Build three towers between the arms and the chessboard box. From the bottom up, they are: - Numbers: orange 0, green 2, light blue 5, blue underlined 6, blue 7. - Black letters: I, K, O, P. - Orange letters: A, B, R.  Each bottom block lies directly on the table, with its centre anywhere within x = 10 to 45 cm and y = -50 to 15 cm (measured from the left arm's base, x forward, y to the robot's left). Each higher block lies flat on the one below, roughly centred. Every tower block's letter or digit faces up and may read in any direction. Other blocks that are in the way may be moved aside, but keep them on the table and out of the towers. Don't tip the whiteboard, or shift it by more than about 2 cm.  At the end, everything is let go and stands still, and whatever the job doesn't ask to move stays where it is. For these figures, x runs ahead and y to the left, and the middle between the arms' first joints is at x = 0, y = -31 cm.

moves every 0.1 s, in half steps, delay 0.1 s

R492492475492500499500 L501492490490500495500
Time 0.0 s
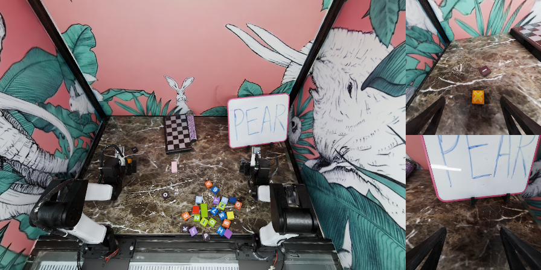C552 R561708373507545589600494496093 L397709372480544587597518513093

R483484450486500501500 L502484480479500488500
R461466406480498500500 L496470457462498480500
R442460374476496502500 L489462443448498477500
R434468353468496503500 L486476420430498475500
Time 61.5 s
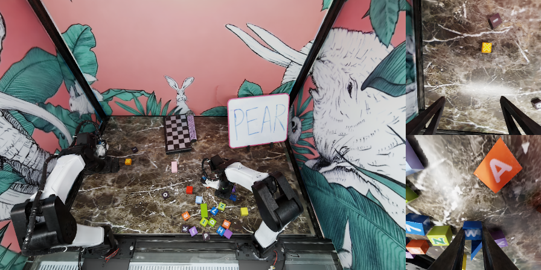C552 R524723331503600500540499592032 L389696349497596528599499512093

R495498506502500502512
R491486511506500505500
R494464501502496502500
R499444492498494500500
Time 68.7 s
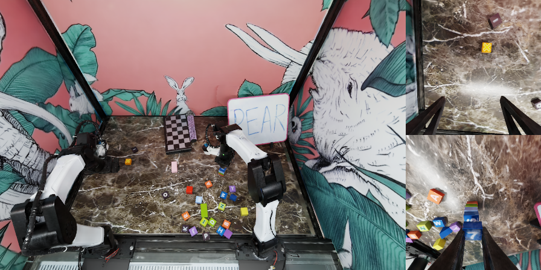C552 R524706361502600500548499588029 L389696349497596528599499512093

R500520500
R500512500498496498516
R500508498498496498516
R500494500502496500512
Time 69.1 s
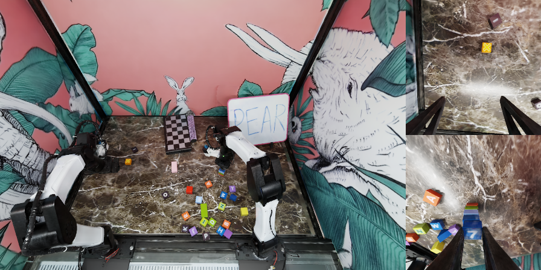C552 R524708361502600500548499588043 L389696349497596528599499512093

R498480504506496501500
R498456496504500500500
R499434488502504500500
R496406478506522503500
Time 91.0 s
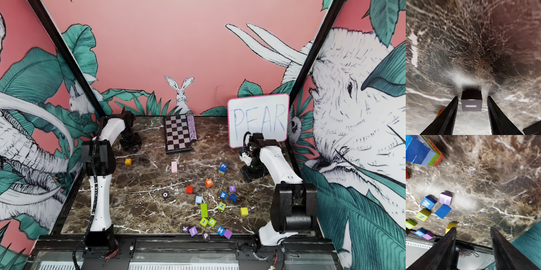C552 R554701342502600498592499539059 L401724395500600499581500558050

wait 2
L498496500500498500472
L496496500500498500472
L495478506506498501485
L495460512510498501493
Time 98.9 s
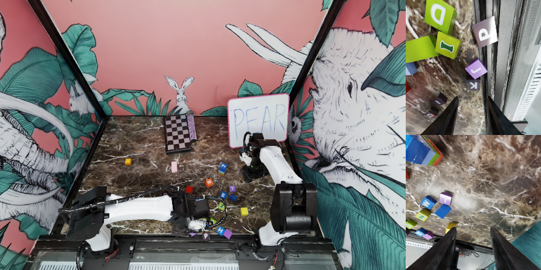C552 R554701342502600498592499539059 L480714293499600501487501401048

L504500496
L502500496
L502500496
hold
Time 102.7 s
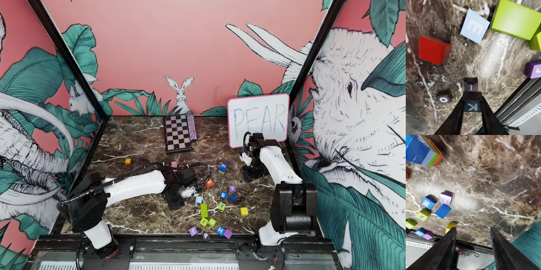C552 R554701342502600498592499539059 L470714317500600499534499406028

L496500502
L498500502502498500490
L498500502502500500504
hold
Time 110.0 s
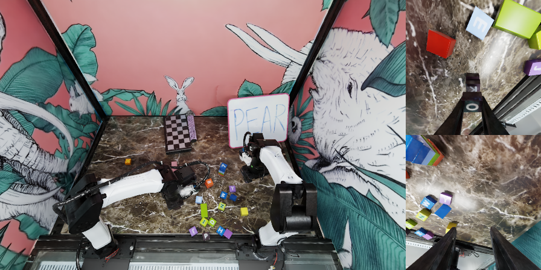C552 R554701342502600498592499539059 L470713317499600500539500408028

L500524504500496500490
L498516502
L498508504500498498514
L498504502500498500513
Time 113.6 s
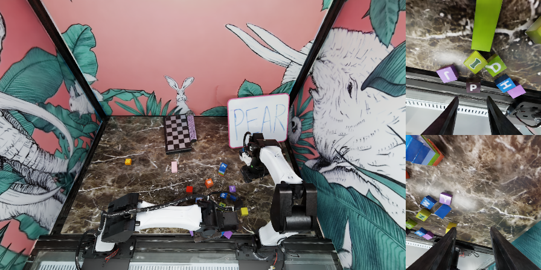C552 R554701342502600498592499539059 L502714287499600500597501523048

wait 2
L508514499
L515530495498500496500
L513542495
L511548495
L506542497498502498500
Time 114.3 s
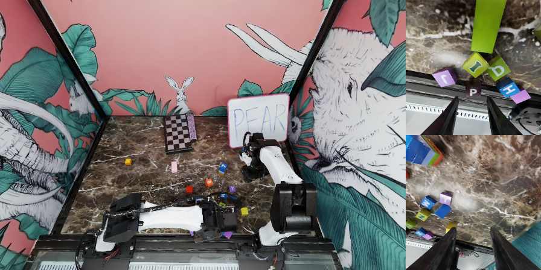C552 R554701342502600498592499539059 L502719287498600500597502523048

L508536497
L508526497
L506518497498502498500
L506510497498502498473
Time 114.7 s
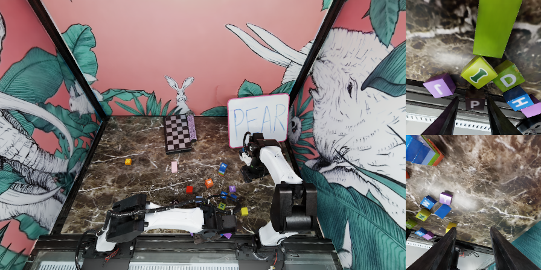C552 R554701342502600498592499539059 L502723287497600500597503523048

L506506497498502498473
L512490497501500494485
L518476498501502490493
L512452501501500492493
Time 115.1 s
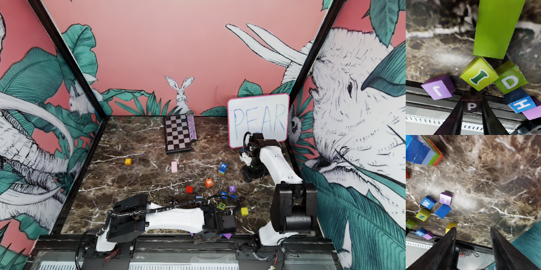C552 R554701342502600498592499539059 L502724287497600500597503523029

L506428503501500492493
L490400517501500492490
L475380532501500490490
L436374564501498490490
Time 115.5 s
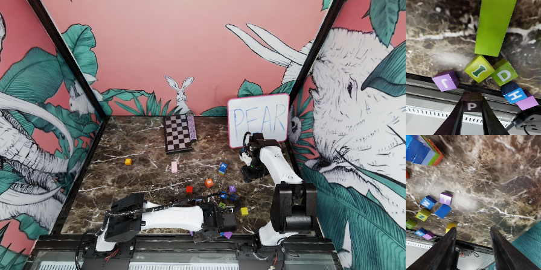C552 R554701342502600498592499539059 L501717288497600500597503524029

L403380587501496490490
L382420603501496492490
L375458605503496494490
L391488592500496498490
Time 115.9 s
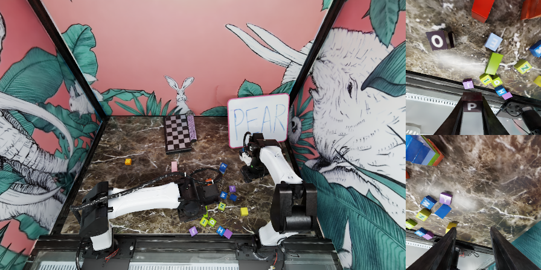C552 R554701342502600498592499539059 L486702304502600501594498533029

L406498579502498496490
L442502557503500494490
L466504539505502490490
L492514517503506492490
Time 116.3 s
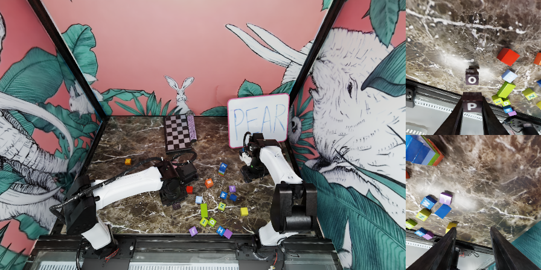C552 R554701342502600498592499539059 L468704318498600499591502541029

L502524504500508496490
L508514501500506496490
L510508503500506496490
L510504501500504496490
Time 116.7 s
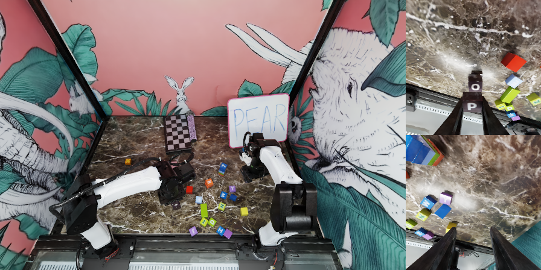C552 R554701342502600498592499539059 L467706318498600499592503540029

L510502501500504496490
L510502501503504494490
L510502501503504494490
L508500501500504496490
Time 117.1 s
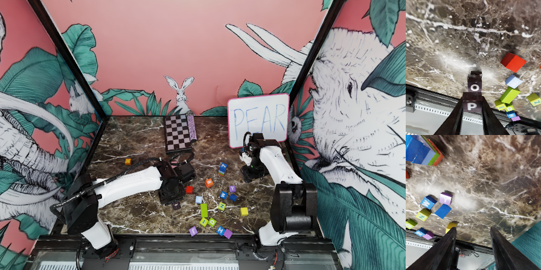C552 R554701342502600498592499539059 L467707318498600499592502539029

L506498501
L504496498
L504496498
L504496498
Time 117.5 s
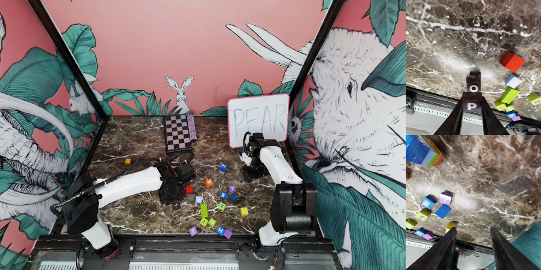C552 R554701342502600498592499539059 L468707318499600499592501538029

L504496500
L502498500
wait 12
L508508499502496496490
L516518498504494496490
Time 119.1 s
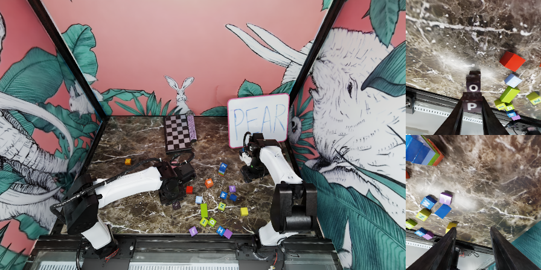C552 R554701342502600498592499539059 L468707318500600499593501538029

L510528497502494496490
L501538494
L487538493497496506490
L484532494495498508490
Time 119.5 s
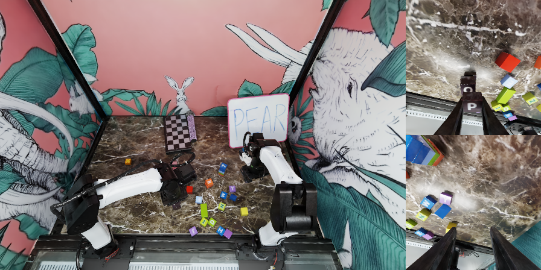C552 R554701342502600498592499539059 L470709318503600501592497539029

L486526497495498506490
L486524495495498508490
L487522493495498508490
L487522491495498508490
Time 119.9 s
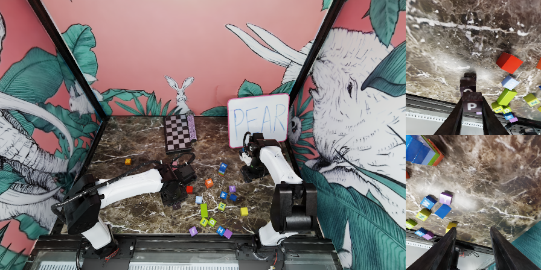C552 R554701342502600498592499539059 L470710318503600501592497539029

L487520493497498506490
L487520493497498506490
L489516493497500506490
L494510497
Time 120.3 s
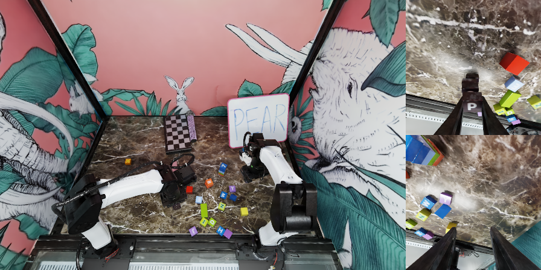C552 R554701342502600498592499539059 L469712317501600500592499539028

L496504500
L498502500500498502504
hold
L498502500500500502490
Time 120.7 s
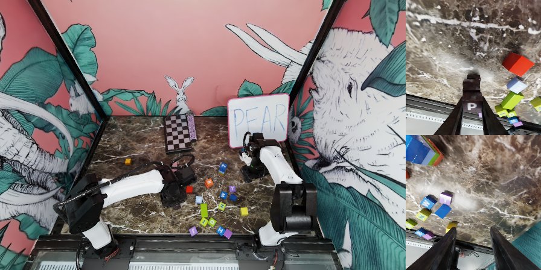C552 R554701342502600498592499539059 L469712317500600500592500539029

hold
L496502500500500502525
L496502502500500500525
L496500502500500500516
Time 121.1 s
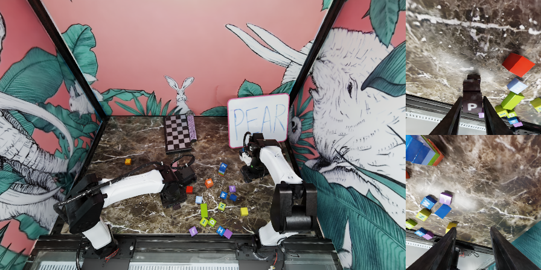C552 R554701342502600498592499539059 L469713317500600499592501539052

L500498502
L505508507502500496500
L511520509505500494500
L509534509
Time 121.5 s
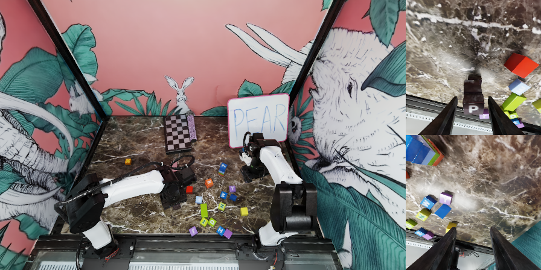C552 R554701342502600498592499539059 L468714317500600499592500539052

L507542509
L505536507502500496500
L505530507502500498500
L505516507
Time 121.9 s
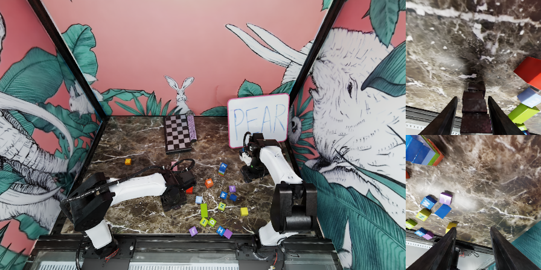C552 R554701342502600498592499539059 L468721317499600499592502539052

L503510506
L502502504502500498473
L504500504500500498473
L504498504500500498486
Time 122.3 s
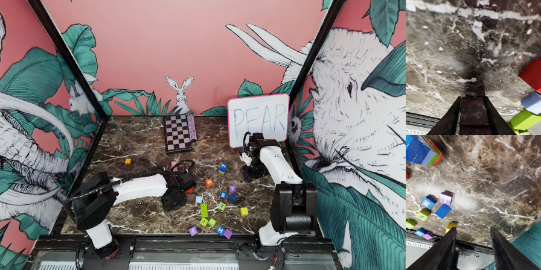C552 R554701342502600498592499539059 L468723317499600499592501539029

L504498504
L504498504
L504498504
L504498504500500498522
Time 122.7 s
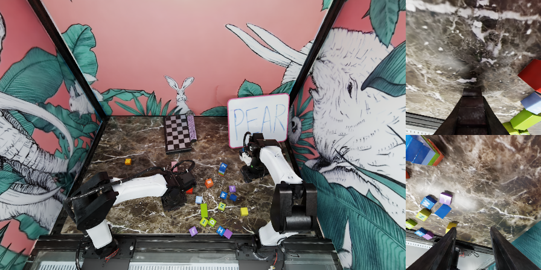C552 R554701342502600498592499539059 L468723317499600499592501539029

L504498504500500498522
L507488507502500496513
L513476509505500492500
L508456505503500494500
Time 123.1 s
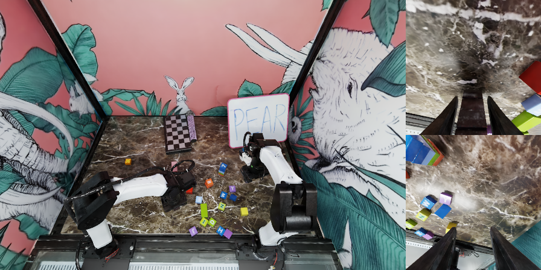C552 R554701342502600498592499539059 L468723317499600499592502540050

L500438498502498498500
L493416491
L487404485498500502500
L487392485498500502500
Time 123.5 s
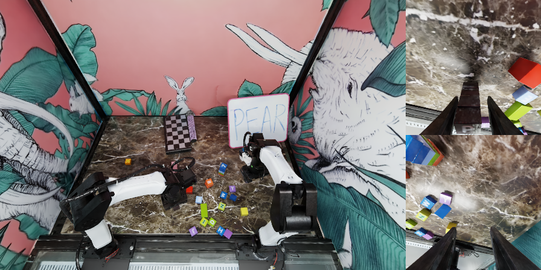C552 R554701342502600498592499539059 L468715318500600500592500540050

L489388485498500502500
L484394480500500500500
L476400476500500498500
L461426466
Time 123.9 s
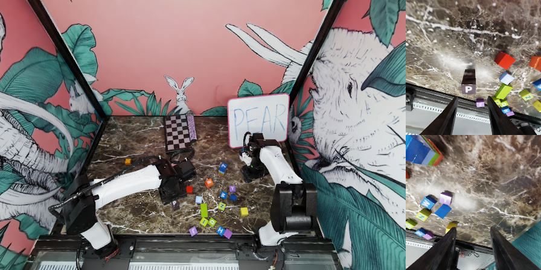C552 R554701342502600498592499539059 L469702318501600501592499540050

L453448461
L461472468498500504500
L470492475495502506500
L482500482495502506500
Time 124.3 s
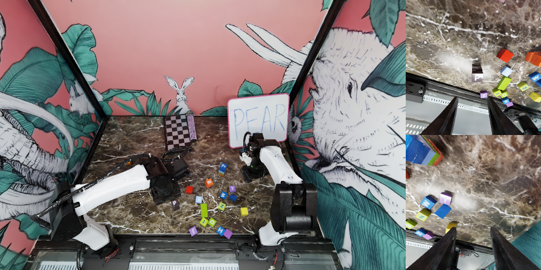C552 R554701342502600498592499539059 L464694315501600501591499540050

L485502487
L489500487
L489500487
L491498487
L491498487
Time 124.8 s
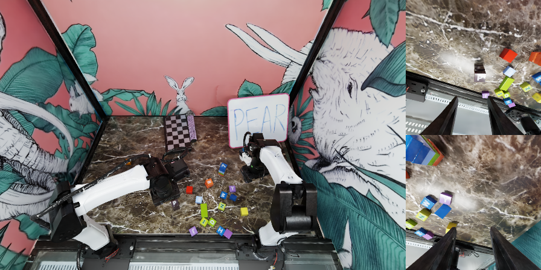C552 R554701342502600498592499539059 L463695315500600500591500540050

L493496491
L495494493
L499494494
L500494496
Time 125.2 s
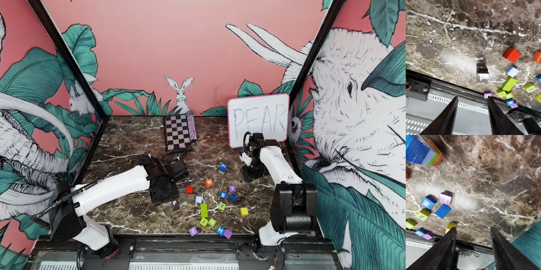C552 R554701342502600498592499539059 L462695314499600500592501540050

hold
hold
hold
hold
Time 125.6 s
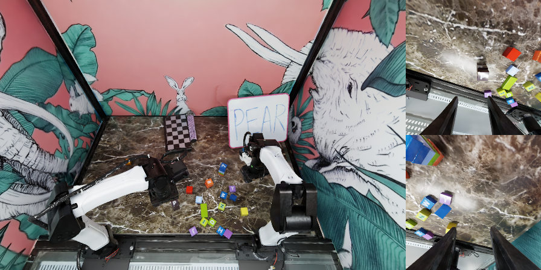C552 R554701342502600498592499539059 L462694313499600500592501540050

hold
hold
hold
hold
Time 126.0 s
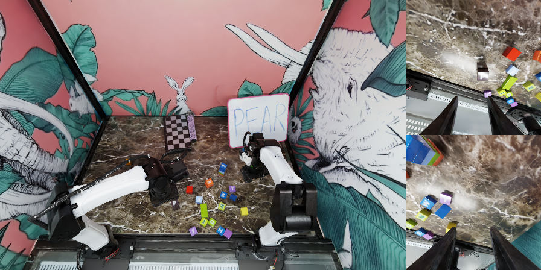C552 R554701342502600498592499539059 L462694313499600499592501540050

hold
hold
hold
hold
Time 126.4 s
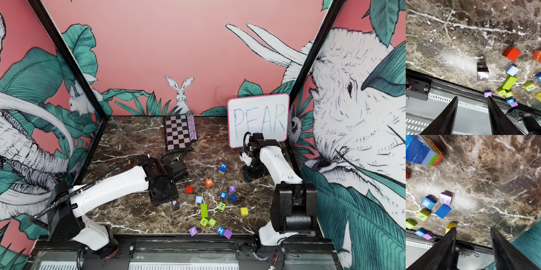C552 R554701342502600498592499539059 L462694313499600499592501540050

hold
hold
hold
hold
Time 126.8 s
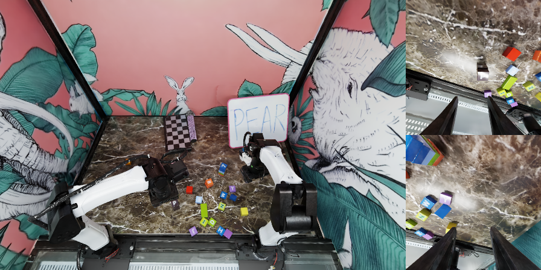C552 R554701342502600498592499539059 L462694313499600499592501540050

done
